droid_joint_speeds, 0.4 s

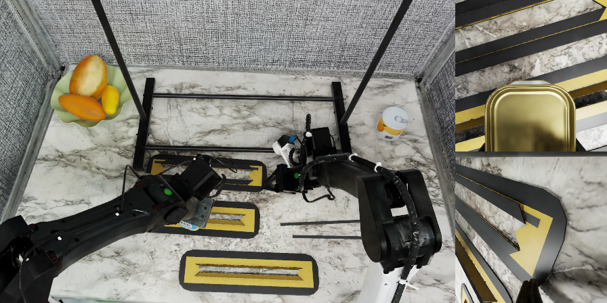R joints 9 113 61 -19 -43 8, 361 -133 19, 13 70 -70, 20 -71 -67, 0. L joints -47 98 66 -38 -10 -26, 279 49 77, 36 -12 -93, -34 -94 -1, 54. Camera -42 -30 893, 50 0 -87, 1 -100 0

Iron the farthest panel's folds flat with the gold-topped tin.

[0.00, -0.02, 0.03, -0.05, -0.01, -0.01, 1.00, -0.02, -0.40, -0.39, -0.05, -0.07, -0.15, 0.54]
